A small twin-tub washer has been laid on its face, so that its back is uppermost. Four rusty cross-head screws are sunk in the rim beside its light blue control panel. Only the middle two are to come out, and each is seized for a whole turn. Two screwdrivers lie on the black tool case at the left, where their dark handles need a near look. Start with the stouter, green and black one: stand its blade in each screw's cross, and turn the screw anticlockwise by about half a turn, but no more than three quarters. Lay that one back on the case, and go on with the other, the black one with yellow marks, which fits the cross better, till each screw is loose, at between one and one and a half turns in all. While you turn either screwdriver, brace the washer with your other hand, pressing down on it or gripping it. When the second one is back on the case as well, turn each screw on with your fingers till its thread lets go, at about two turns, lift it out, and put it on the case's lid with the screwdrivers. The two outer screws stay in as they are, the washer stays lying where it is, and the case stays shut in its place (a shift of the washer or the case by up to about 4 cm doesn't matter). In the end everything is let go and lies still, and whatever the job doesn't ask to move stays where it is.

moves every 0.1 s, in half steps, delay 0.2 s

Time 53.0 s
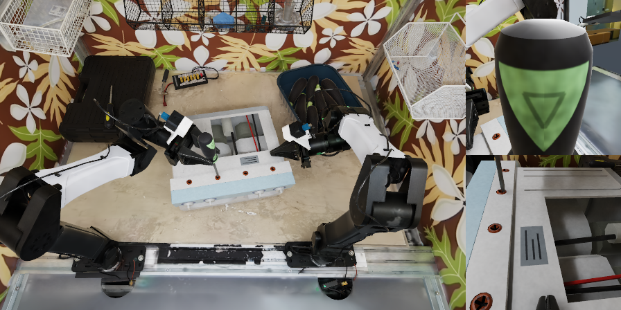C562 R527661340407537496495498600000 L491632321590499456457504410029

R509536486494496485500 L501514494494494505490
R509536486494496485500 L499520496494516505490
R509536486494496485500 L500522497494524505490
R509536486494496485500 L502522496492526506490
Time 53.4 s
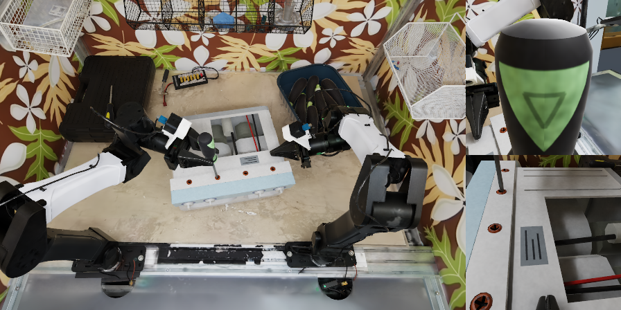C562 R527661340407537496495498600000 L491632321594499465465502406029

R511536487494496485500 L500514493494518505490
R509536486494496485500 L500514493494510505490
R509536486494496485500 L501514494494506505490
R511536487494496485500 L501514494494506505490
